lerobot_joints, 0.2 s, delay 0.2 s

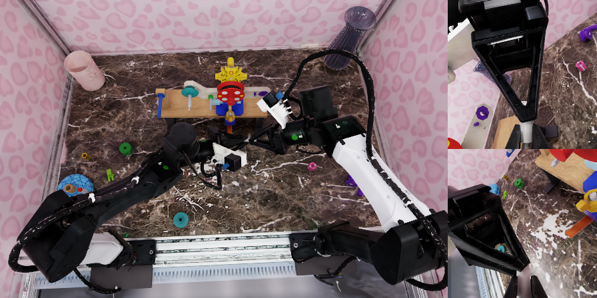R joints 15 79 62 -41 -53 -8, 271 -96 217, 9 86 -51, 66 -43 -61, 14. L joints -43 89 46 29 28 55, 272 -66 211, 29 -94 -21, -69 -5 -72, 11. Camera 5 -2 879, 34 -1 -94, -4 -100 0
{"right_j1.pos": 14.5, "right_j2.pos": 79.0, "right_j3.pos": 62.0, "right_j4.pos": -40.8, "right_j5.pos": -53.1, "right_j6.pos": -8.0, "right_grip.pos": 15, "left_j1.pos": -42.9, "left_j2.pos": 88.6, "left_j3.pos": 46.1, "left_j4.pos": 29.4, "left_j5.pos": 28.2, "left_j6.pos": 55.2, "left_grip.pos": 12}

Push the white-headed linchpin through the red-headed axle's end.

{"right_j1.pos": 14.6, "right_j2.pos": 78.9, "right_j3.pos": 62.0, "right_j4.pos": -40.8, "right_j5.pos": -53.1, "right_j6.pos": -8.0, "right_grip.pos": 0, "left_j1.pos": -42.9, "left_j2.pos": 88.6, "left_j3.pos": 46.1, "left_j4.pos": 29.5, "left_j5.pos": 28.2, "left_j6.pos": 55.2, "left_grip.pos": 31}
